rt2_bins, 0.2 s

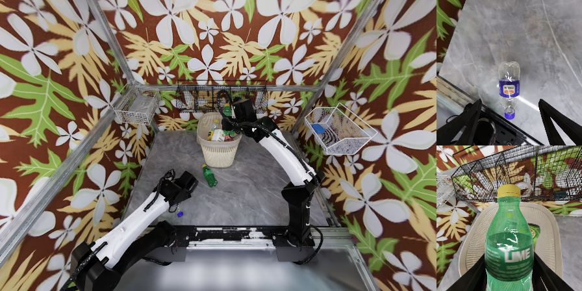R 459 12 355, 76 35 -55, 23 -93 -28, 57. L 167 284 112, 27 32 -91, 47 -87 -17, 93. Camera -48 64 797, 63 0 -78, 0 -100 0

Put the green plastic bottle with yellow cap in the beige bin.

0 131 128 124 128 129 126 213 128 128 128 128 128 128 7
